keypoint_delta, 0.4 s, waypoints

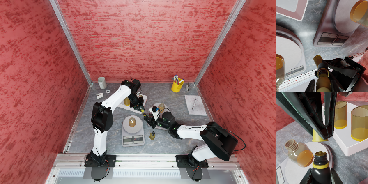R 63 755 391, -81 32 49, 57 27 78, 25. L 31 710 430, 49 84 -23, 87 -46 15, 20. Camera 872, 0 76 65, 100 0 0

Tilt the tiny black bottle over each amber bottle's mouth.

R495491506499509480478509457 L479493507488506500511494504
